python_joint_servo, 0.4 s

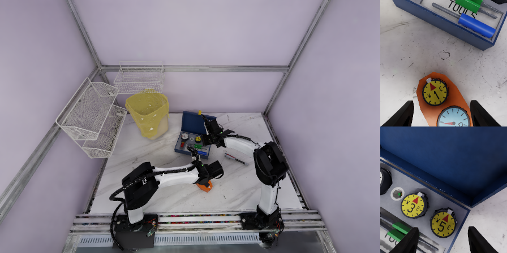R joints 30 112 79 -23 8 13, 441 -70 91, 57 16 -81, 25 -97 -1, 57. L joints -65 104 71 -46 -32 -74, 232 5 83, 55 5 -84, 19 -98 6, 62. Camera -128 64 901, 64 -2 -77, -2 -100 2
right.servo_j([0.527, 1.950, 1.385, -0.395, 0.145, 0.233])
right.gripper.move(0.057)
left.servo_j([-1.143, 1.809, 1.241, -0.797, -0.558, -1.297])
left.gripper.move(0.062)

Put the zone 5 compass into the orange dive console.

right.servo_j([0.527, 1.950, 1.385, -0.390, 0.150, 0.236])
right.gripper.move(0.058)
left.servo_j([-1.149, 1.815, 1.223, -0.813, -0.607, -1.316])
left.gripper.move(0.061)
